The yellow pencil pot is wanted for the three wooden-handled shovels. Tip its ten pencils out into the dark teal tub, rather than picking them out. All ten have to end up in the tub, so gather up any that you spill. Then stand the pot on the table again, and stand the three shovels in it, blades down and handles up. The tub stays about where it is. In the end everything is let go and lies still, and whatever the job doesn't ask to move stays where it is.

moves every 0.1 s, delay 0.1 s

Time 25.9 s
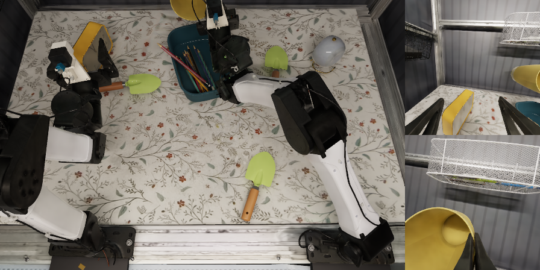C569 R504624399486459590598484509006 L427630360484482597599492515093

R498504502
R498502501
R497500499
R498499499
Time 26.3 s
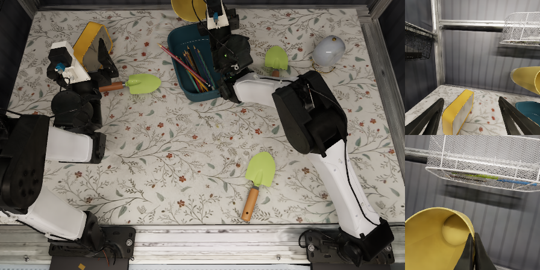C569 R505626400485461591598483509006 L427630360484482597599492515093

R499498499
R499498499
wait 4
R500490497497500500494
R500480495494500501494
R500470484486499501494
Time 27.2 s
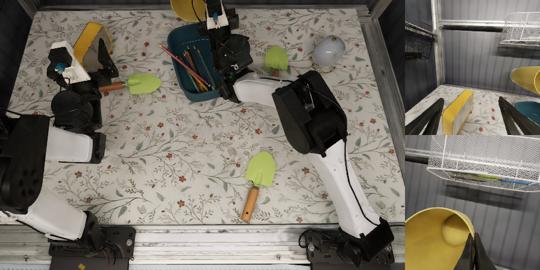C569 R504627400484462591598483511006 L427630360484482597599492515093

R501455472480500501494
R502446458478500502494
R502444450480500504494
R503461458484500503494
